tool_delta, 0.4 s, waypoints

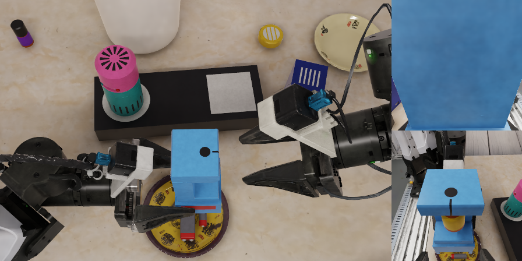R 75 450 171, -89 45 -3, -2 3 100, 46. L -5 547 166, 100 1 1, 1 -1 -100, 64. Camera 745, 2 91 42, 100 -2 0

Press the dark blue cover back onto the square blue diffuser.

R467536486495491503508 L500500500500500500459
